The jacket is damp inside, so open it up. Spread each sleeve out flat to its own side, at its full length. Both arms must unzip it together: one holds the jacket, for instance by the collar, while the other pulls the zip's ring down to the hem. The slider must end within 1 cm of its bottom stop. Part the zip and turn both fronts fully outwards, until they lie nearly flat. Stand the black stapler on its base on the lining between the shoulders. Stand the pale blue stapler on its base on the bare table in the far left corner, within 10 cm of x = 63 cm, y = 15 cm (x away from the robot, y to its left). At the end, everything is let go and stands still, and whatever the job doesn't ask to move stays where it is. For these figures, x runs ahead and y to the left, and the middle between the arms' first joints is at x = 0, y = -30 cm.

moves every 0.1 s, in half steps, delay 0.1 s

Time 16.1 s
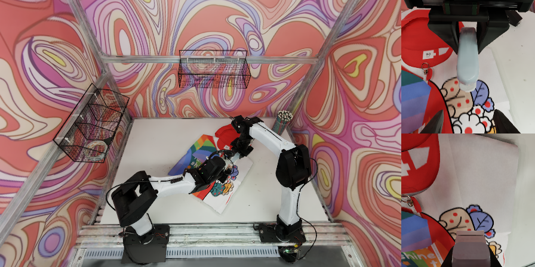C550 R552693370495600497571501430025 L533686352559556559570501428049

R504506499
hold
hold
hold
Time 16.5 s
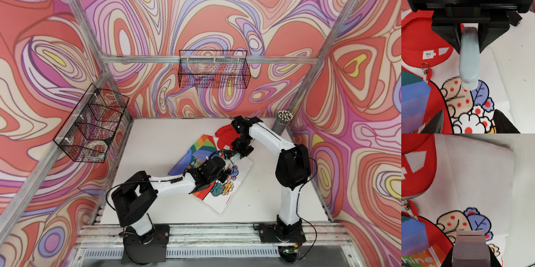C550 R553694370497600497571500430025 L533686352559556559570501428049

L516508513
L530514527
L526514524
L523512526
L523504526
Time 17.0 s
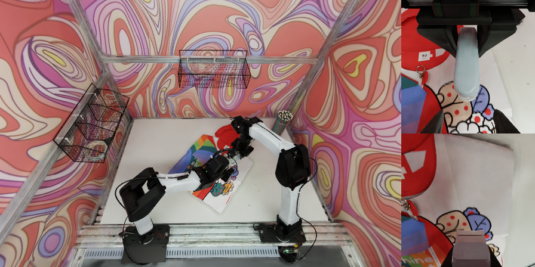C550 R553694370497600496571499430025 L537689355558557558570502428049

L527500531
L518498525
L510500522
L508498522
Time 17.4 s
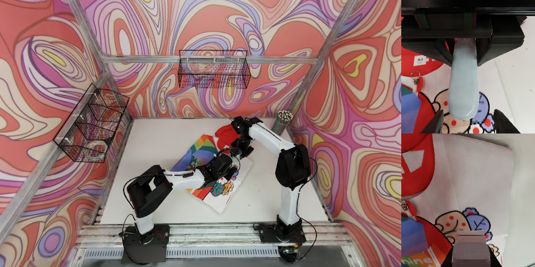C550 R553694370497600496571499430025 L541691357558557558570502428049

L511500524
L509502524
L509500524
L509500524
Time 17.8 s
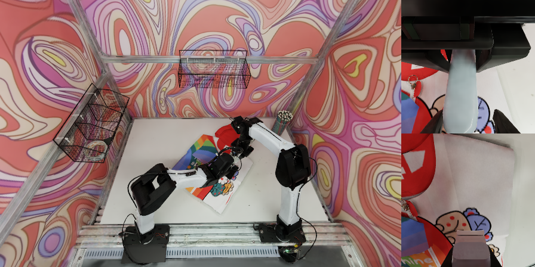C550 R553694370497600496571499430025 L543692359558557558570501428049

L507500523
L502498516
L499498513
L498496511501502497460
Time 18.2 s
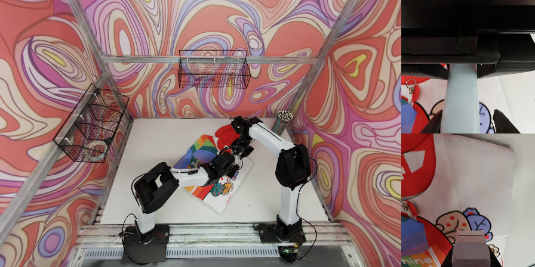C550 R553694370497600496571499430025 L544692361558557558570501429049

L498496511501502497460
L499496509501502497471
R497498503 L501494504501502497477
R497498503 L501494504501502497477
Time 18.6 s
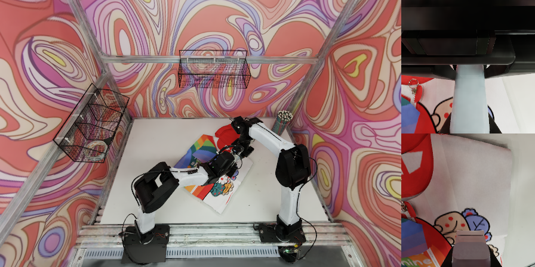C550 R553694370498600496571498429025 L544692362558557558570502429024

R497498503 L503494503500502496477
L503494503
L503494501
L503494501
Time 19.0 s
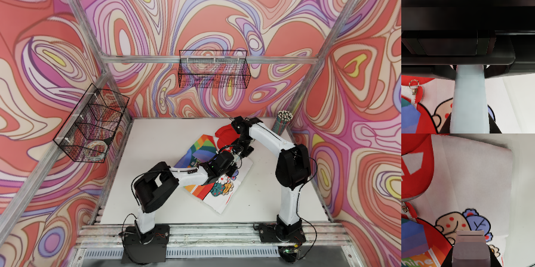C550 R553694370498600496570499429025 L544692362558557558569502428024

L503494501
L503494501
L503496501
L503496501
L503496501
L503496501
L502496499
L502496499
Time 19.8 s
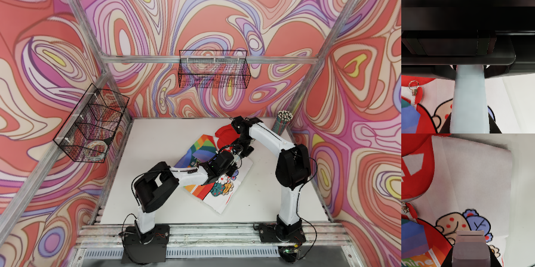C550 R553694370498600497570499429025 L544692362559557558569502428024

L502496499
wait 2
R497500499498498501525
R497500499498498501525
R499502498498500501518
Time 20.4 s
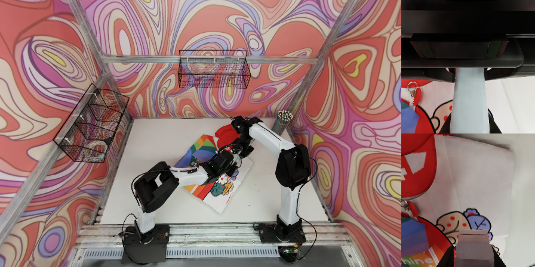C550 R552694370497600497572500430040 L545691362561555557569499427024

R510506498499506496500 L491508499501496508490
R515508499498506494500 L489510500502496510490
R515508499498508494500 L489510500502496510490
R515502501498506494500 L468510478502498510490
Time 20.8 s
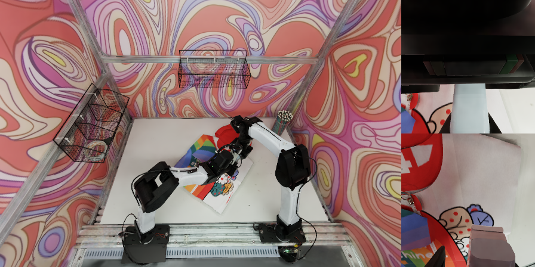C550 R551693370495600497573501432049 L545691362562554557569498427024

R513496501498506494500 L448510458501498508490
R514490503499504496500 L429504441500500506490
R515490505 L456478457
R515486507 L456460485509496495490
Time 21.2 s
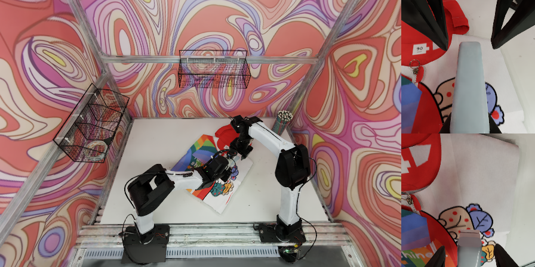C550 R551693370495600496573501431049 L536697356558560556570500428024

R515482507 L443466502509490495490
R514480508 L429480505506488498490
R515482507 L422484525506484498490
R517486504 L422480542505480496490
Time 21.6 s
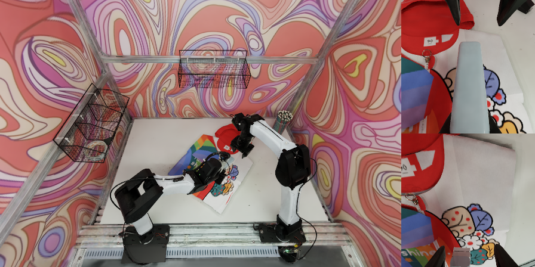C550 R552690371495600497572502430049 L529695354557559558571500429024

R517486504496500495500 L418480548507480495490
R514490503 L441480535507486495490
R511490502 L444480532507488495490
R511492500 L443478535507488497490
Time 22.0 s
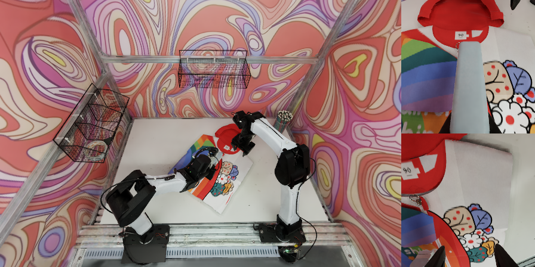C550 R553688372495600497571501430049 L515695361549558564579500439024

R511490502 L426480541506486498490
R510492505 L444480532506490498490
R510494503500496496500 L445482529506490498490
R508496503500492496500 L442486528506492498490
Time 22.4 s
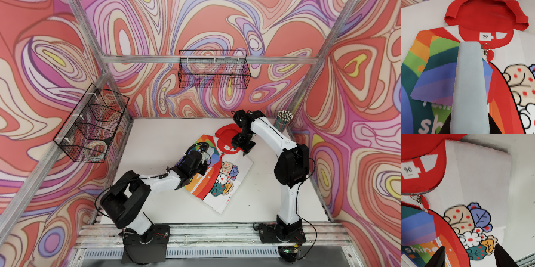C550 R553686372495600496571501430049 L505694367543558569584501446024

R506496504503490497500 L426488536506488498490
R506496504503492497500 L443484530506490498490
R502500506505484496500 L447480531507492497490
R498500507507476497500 L447480531507492497490
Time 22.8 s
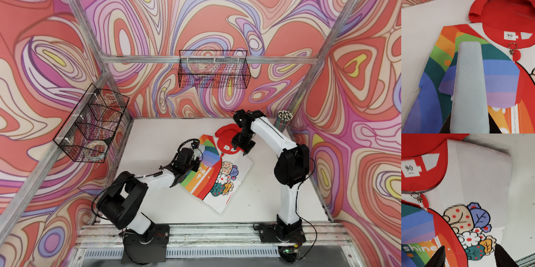C550 R553686373495600496574501432049 L494695372537559572589501454024

R497502508509470496500 L429482540507488497490
R497502508509474496500 L445482529506490498490
R493506503511472496500 L447484529506492498490
R488510502511470496500 L447484531506492498490
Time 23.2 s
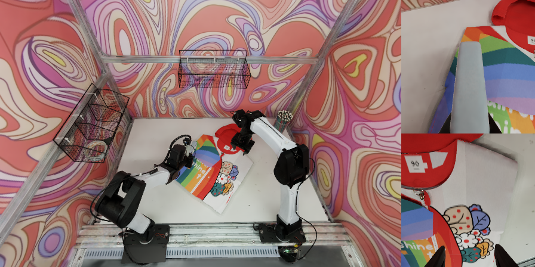C550 R552687373495600498580503441049 L484695377531558575592500461024

R485508501514466497500 L431486539506490500490
R489498506515474499500 L448486532506492500490
R490494508517474500495 L451490535506494500490
R488490509518472502495 L452492542506494500490
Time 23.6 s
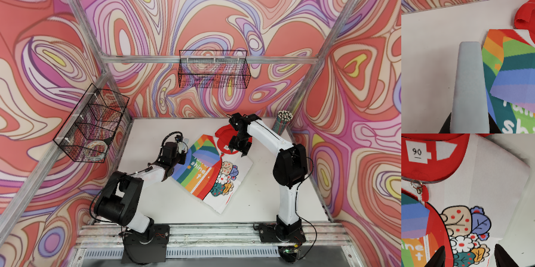C550 R550691372496600499588502452048 L473695381525558578595500469024

R485492506520466501500 L436496552504490500490
R488488507517472500500 L452490544506492500490
R486490508517472500500 L456484549508492499490
R486490509518472502500 L454484554508494499490
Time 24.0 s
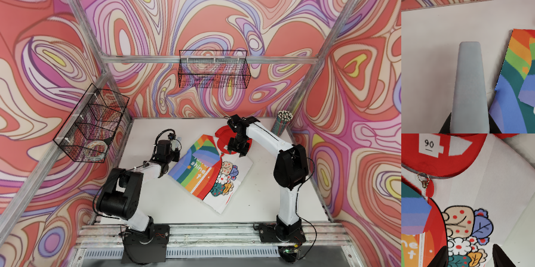C550 R548692372496600502593505464045 L463698386519559578597500476024

R483494506520468501500 L439488566508490499490
R488490507517474500500 L453488552508492499490
R484488508518472502500 L454490549508494499490
R485488510520470501500 L454492554508494499490
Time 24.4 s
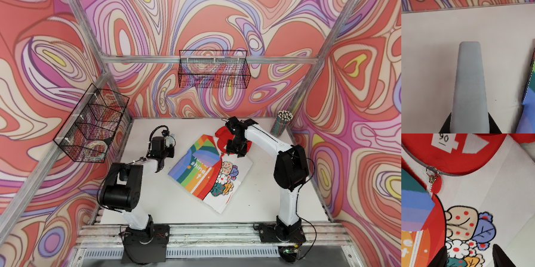C550 R545694372495600505597506476045 L454699393513559580599500483024

R484492508520466501500 L437494566509490501490
R486490508518474502500 L452490554507492502490
R485488510518472502495 L453490552507492502490
R483488511518472502495 L450492555507492502490
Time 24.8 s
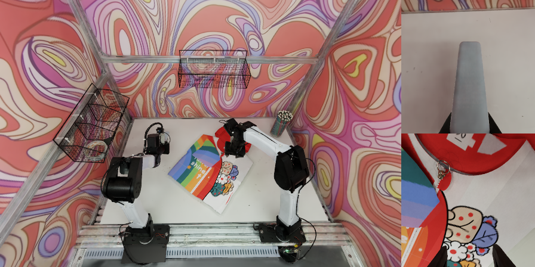C550 R543696372493600507599507490044 L445701400508558581600500490024

R480490510520468501500 L435498565507490502490
R484488508518474502500 L448498550506492500490
R484488508518472502500 L450498549506492500490
R483488511519470504500 L450496553507492502490
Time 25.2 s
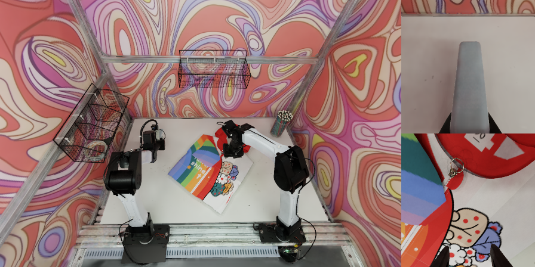C550 R541698371492599510600508503040 L436703406502558581600500497024

R480490510520466503500 L437496566507488502490
R481486507519474504500 L447496552505490502490
R479486508519472504500 L446498548504490500490
R478486510519470506500 L442502550503488501490
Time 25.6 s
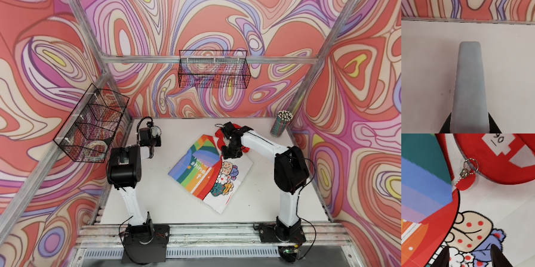C550 R539700371490599512598508516040 L428704414497557582600500503024

R478488510519466506500 L428508559503486501490
R480486510517474504500 L442510543500488500490
R476486509519470506495 L442518539498486501490
R473488508519466506495 L446522538497486499490
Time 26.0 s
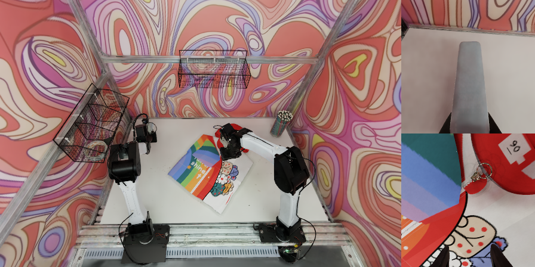C550 R537702372488598515595507529040 L419705422492555583600501509024

R472492506519466506500 L445522542497486499490
R467492508519460506500 L456530530497490499490
R463494510522454507500 L470534516497494499490
R460494509522452509500 L483538511
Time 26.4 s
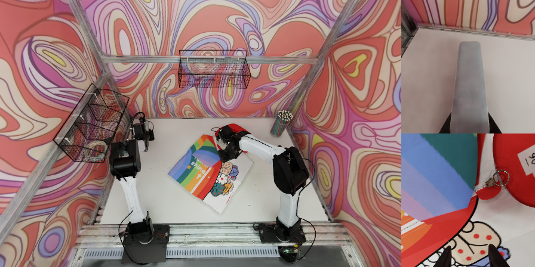C550 R534704372486598517589505544036 L413709427487556582599501514024

R463496505520454507500 L489532511
R466492506518460508500 L490520514
R469486509516470509500 L491504516507498502490
R471488509516472509494 L491492516509498501490
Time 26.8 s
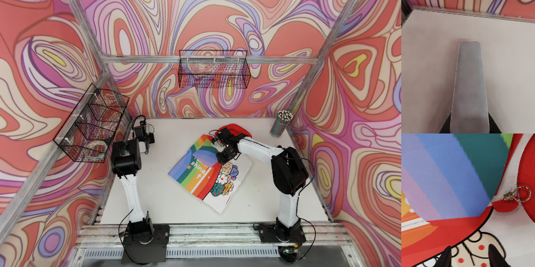C550 R531706371482596519579503561036 L412716426487559580599501515024

R472490506514472508494 L490490514507498502490
R472494504514470508500 L490492512
R469494503514470508500 L492494512
R475496501512476508500 L492494512
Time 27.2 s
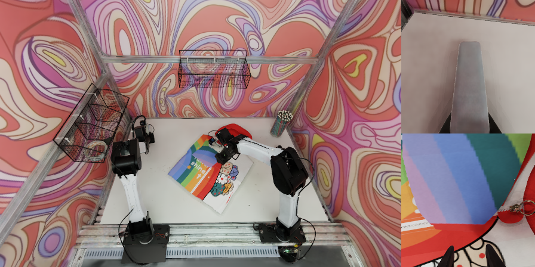C550 R529706372478595520571501570031 L412716427487558581599501515024

R479494501509484507500 L491494510504498500529
R484492502507490506500 L494494507502498499529
R486488503505494507500 L495496504502500499524
R486488503505494507500 L498510494
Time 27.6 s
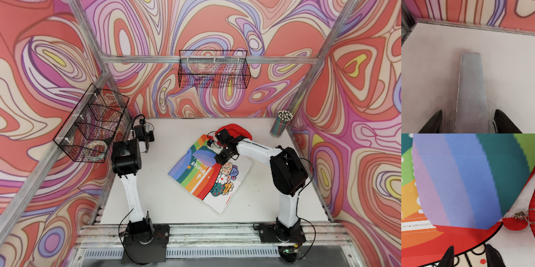C550 R528707372477595521566500575031 L411713429486554583599501515052

R486488503505496507500 L502520489493500498500
R488490502505496507500 L504522488491500499500
R492490501504498505500 L504522488491500499500
R496492500 L504520488491500499500
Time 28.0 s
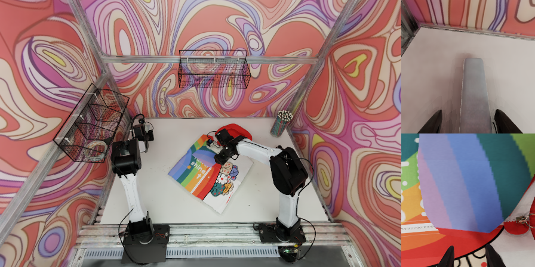C550 R526707372474594521565500576031 L410712430486553584599501516052

R498490501 L505520490493500498500
R501490502 L505516492495500498500
R500494500 L503512492
L504510494
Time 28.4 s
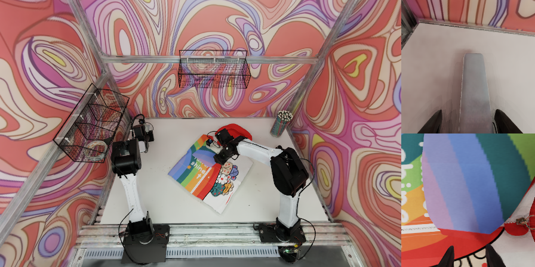C550 R526706372473594522565500576031 L410714429486555583599501516052

L503506497
hold
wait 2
R494514502499498498500 L507480478
R487528505 L510460458
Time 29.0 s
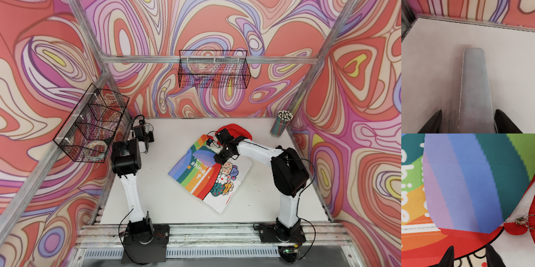C550 R526706372473594523565500576031 L411715428486556582599500516052

R482538509499496498500 L512434442
R486546508 L521406443507504502500
R494552507 L531396447512508504500
R498546505 L535408452514510503500
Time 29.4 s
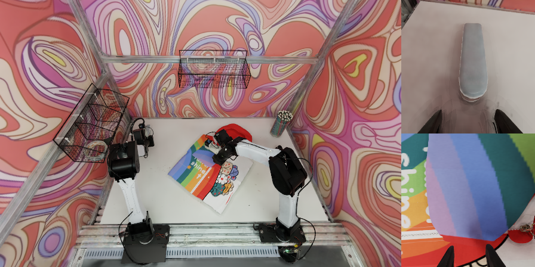C550 R524708373472593523564500577031 L413713417487560579599500516052

R499546503 L548426452511516502505
R501548502 L561438453511520502505
R503550501 L572440453514524503500
R502544499 L575434455516526503500
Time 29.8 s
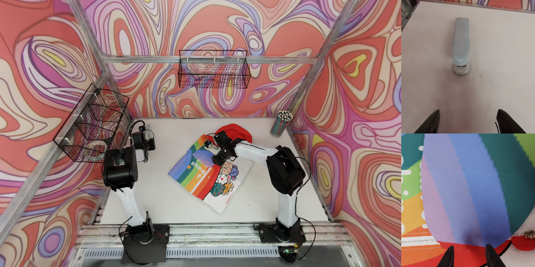C550 R523710373472593524564500577031 L417708408490560579599500513056

R502536499 L574430457519526504500
R502530499 L571428460520524503500
R502530499 L572430458520524503506
R502530499495498498500 L574434457520526503506
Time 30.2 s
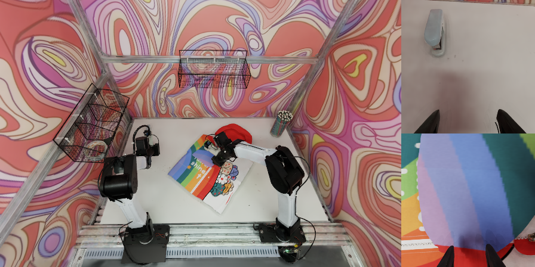C550 R523712373472593524564500577031 L428705397498560580600499503056

R504530499494498496500 L573436455520526501500
R503526497495500498500 L573438455518524502500
R504514499 L572440453518524502500
R502504499 L572444452516524503500
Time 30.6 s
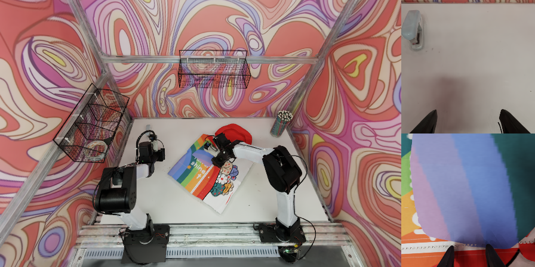C550 R523715373473594522563500578031 L440701387507557582600499492062

L569450446515524501505
L571454443513524501505
L567460445511522500500
L550466462509518501500
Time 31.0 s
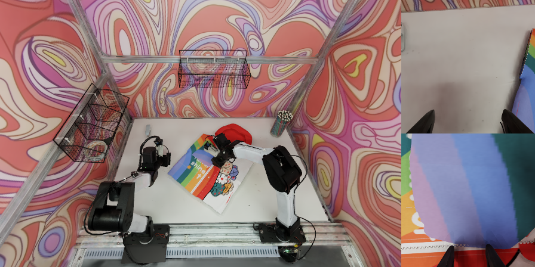C550 R523715373472594522563500578031 L450696378516553583598499481066

L540472470507514502500
L532476473504512500500
L534476470504510500500
L529474474507508502500
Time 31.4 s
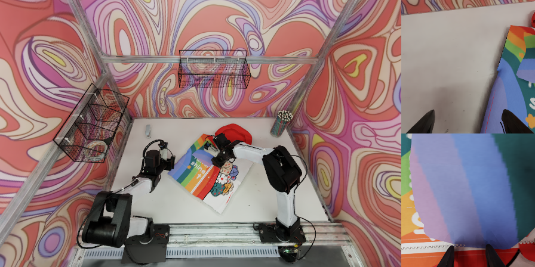C550 R523715373472594522563500578031 L457694373522552582597499474066

L524476478507508502500
L517480483506506500500
L514480486506504500500
L516478485506504500500
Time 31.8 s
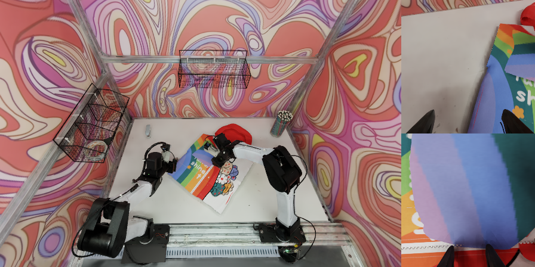C550 R523715373472594522563500578031 L460693369525552582596500471066

L517478487506504500500
L515476488506504500500
L510478492506502498500
L507480495506502498500
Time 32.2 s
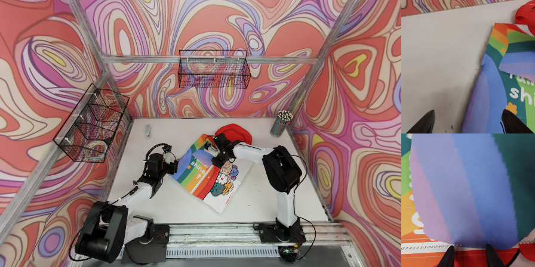C550 R523715373472593522563500578031 L462693367526552581595501469066

L503482497506502498500
L504482499506502500500
L504482499506502500500
L504480499506502500500
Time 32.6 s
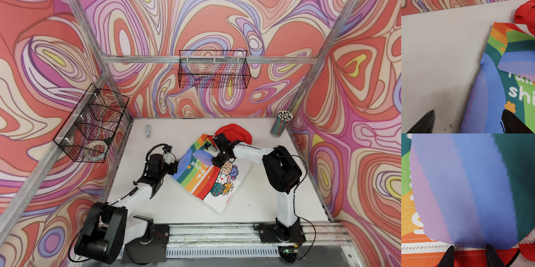C550 R523715373472593522563500578031 L462693367527552581595500469066

L504482499506502500500
L504488500
L502496499
hold
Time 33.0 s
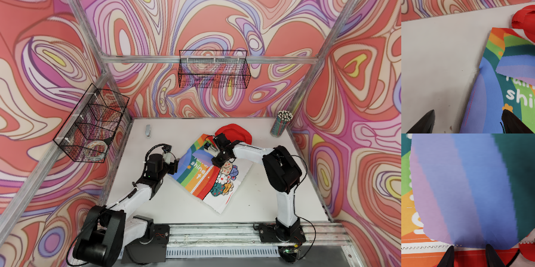C550 R523715373472593522563500578031 L463690367527550582595501468066

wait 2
R502502499499500498495
R502502499499500498495
R502502499499500498495
R502502499499500498495
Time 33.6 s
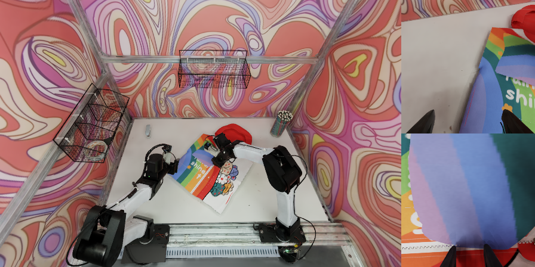C550 R523715373472593522563500578026 L463690367527550582595501468066

R502502499499500498495
R502502499499500498495
R502502499499500498495
R500502500499500498495
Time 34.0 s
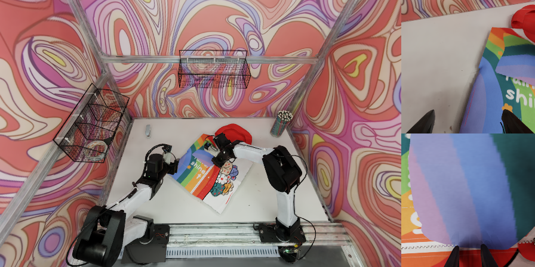C550 R523715373472593522563500578020 L463690367527550582595501468066

R502502499499500498495
R500500500500500500495
R500500500500500500495
R500500500500500500495
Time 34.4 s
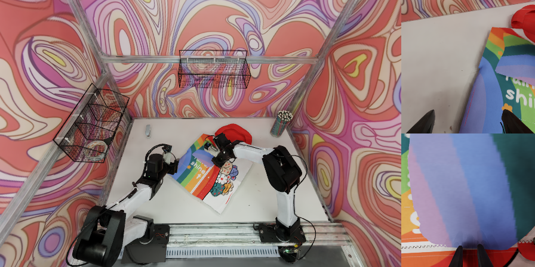C550 R524715373472594522563500578013 L463690367527550582595501468066

R500500500500500500495
hold
hold
hold
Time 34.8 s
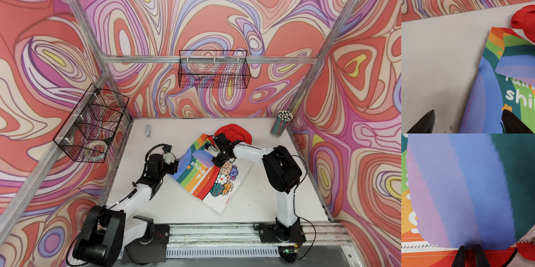C550 R524715373472594522563500578010 L463690367527550582595501468066

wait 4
R500500500500500500495 L526506495506500511500
R500500500500500500506 L549512488514502520500
R500484500 L566514483522502530500
R500468500 L558512489526496535500
R498460501499488496500 L550504496531490536500
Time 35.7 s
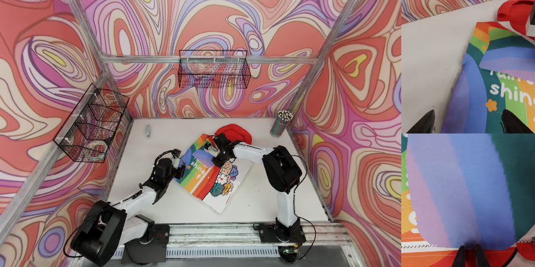C550 R524715373473594522563501578010 L473694362529549582591512461066

R494450502499478492500 L548496501534488534500
R489448506498464490500 L548496501536486533500
R486450508498454488500 L547496499536486533500
R486454503496448484500 L549492499536486533500
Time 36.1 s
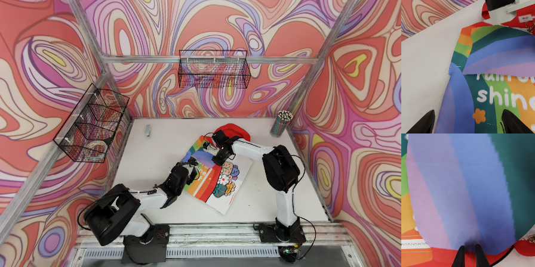C550 R524712373476596515556501583010 L485698359522544587585534461066

R489456500496444482500 L551486500537488531500
R494464496498458488500 L534474511532488518500
R492456495498472488500 L534470511531488514500
R490450495499484487500 L533472509528488513500
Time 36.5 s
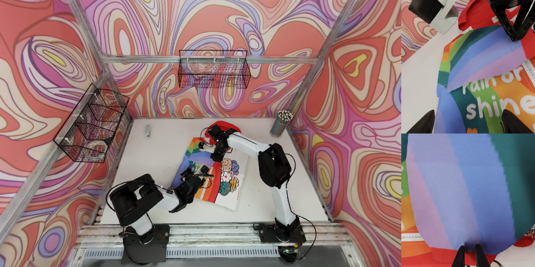C550 R522708374482598506537501593010 L493701356516536592577553465066

R485444501499490485500 L542482503525492516500
R492454501502492489500 L529486504519494510500
R498460501502496489500 L521486505516492509500
R504466500502498489500 L519488504515492507500
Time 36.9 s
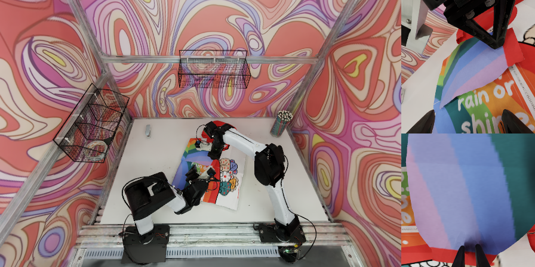C550 R519704373487599503533502594010 L499700356513529595572563471066

R500464506503498490500 L526492501514494508500
R498464507505498492500 L523496500511494507500
R500464504505498492500 L520494503511494507500
R500464504505498492500 L520496503510496505500
